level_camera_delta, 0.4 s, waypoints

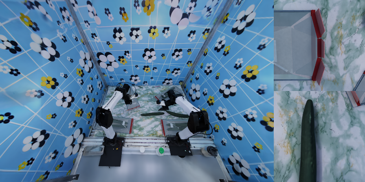R 198 766 420, -66 75 3, -4 -8 100, 55. L -99 742 473, 28 95 11, 36 0 -93, 31. Camera 915, -3 76 65, 100 4 0

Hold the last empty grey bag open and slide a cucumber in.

R496510488493497503501 L500500500500500500499
